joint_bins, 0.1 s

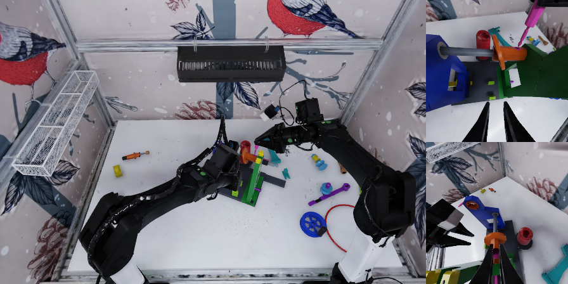R joints 12 104 91 -37 -50 -27, 417 -88 240, 23 84 -50, 88 -40 -26, 11. L joints -43 94 68 -20 -3 -19, 333 -3 162, 54 -43 -72, -46 -87 18, 22. Camera -126 71 876, 65 0 -76, -1 -100 0

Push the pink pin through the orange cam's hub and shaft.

127 130 130 126 126 129 19 128 128 128 128 128 128 62
